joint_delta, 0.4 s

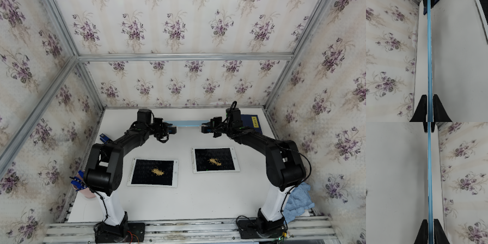R joints 13 109 71 3 -35 -79, 468 -87 149, 52 72 -46, 66 0 75, 6. L joints -13 108 70 3 35 79, 467 97 149, 53 -71 -46, -66 0 -76, 6. Camera -129 56 882, 65 -3 -76, -3 -100 2

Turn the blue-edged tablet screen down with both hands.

R507619510723613479494 L534616499709444551494
